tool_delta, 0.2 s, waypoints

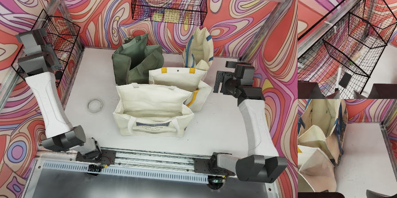R 370 730 456, 7 68 73, 100 0 -9, 73. L -398 596 475, -39 64 67, 88 5 47, 26. Camera 961, 1 88 48, 100 -1 0

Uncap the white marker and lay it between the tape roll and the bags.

R500500500500500500500 L511487550492501512502
